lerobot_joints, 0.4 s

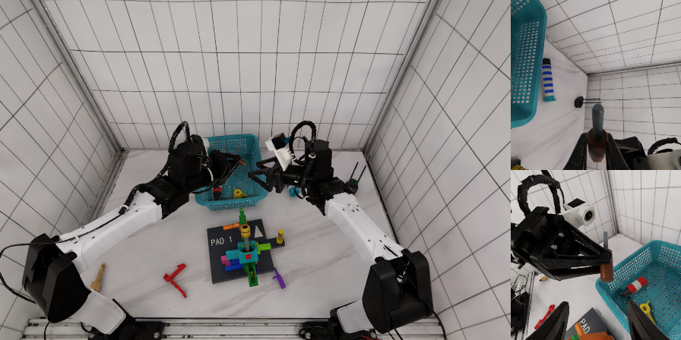R joints 16 84 68 -3 -51 1, 362 -66 314, 36 91 -22, 87 -41 -28, 55. L joints -36 89 76 -2 7 -73, 397 -6 316, 69 -66 -29, 4 -37 93, 15. Camera -123 -60 886, 65 0 -76, 0 -100 0
{"right_j1.pos": 15.9, "right_j2.pos": 83.6, "right_j3.pos": 67.5, "right_j4.pos": -3.4, "right_j5.pos": -50.6, "right_j6.pos": 0.9, "right_grip.pos": 59, "left_j1.pos": -36.2, "left_j2.pos": 89.5, "left_j3.pos": 75.5, "left_j4.pos": -2.5, "left_j5.pos": 6.7, "left_j6.pos": -73.4, "left_grip.pos": 16}

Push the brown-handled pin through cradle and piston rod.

{"right_j1.pos": 15.8, "right_j2.pos": 84.3, "right_j3.pos": 67.9, "right_j4.pos": 0.1, "right_j5.pos": -48.7, "right_j6.pos": -0.1, "right_grip.pos": 60, "left_j1.pos": -36.2, "left_j2.pos": 89.5, "left_j3.pos": 75.5, "left_j4.pos": -2.5, "left_j5.pos": 6.7, "left_j6.pos": -73.4, "left_grip.pos": 0}
